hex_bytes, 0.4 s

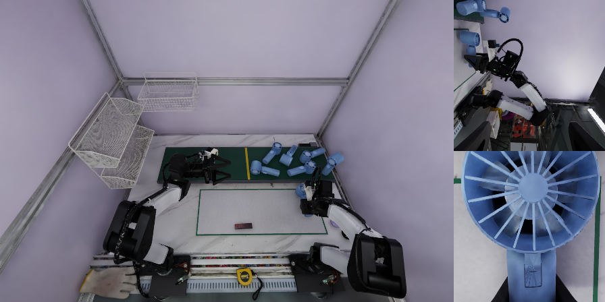R 387 863 357, 0 93 37, 100 0 1, 34. L 8 607 400, 100 -4 1, -4 -100 8, 74. Camera 894, 1 78 63, 100 -1 0

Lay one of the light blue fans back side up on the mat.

7EA80482F800800800C5480080080080080080031F
